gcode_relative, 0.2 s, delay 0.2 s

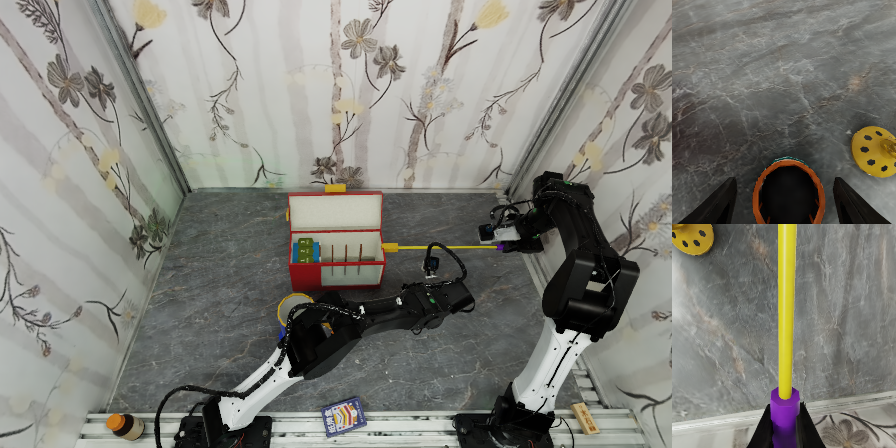R 413 -402 137, 16 11 -98, 99 1 16, 15. L 319 -171 42, 64 -14 -75, -23 -97 -1, 72. Camera -123 75 891, 63 -2 -77, -1 -100 1

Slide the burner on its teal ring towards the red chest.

T1 G91 G1 X0.0 Y0.0 Z0.0 A0.0 B0.0 C0.0 S0.6
T2 G91 G1 X0.3 Y0.0 Z-3.9 A0.0 B0.0 C0.0 S72.4
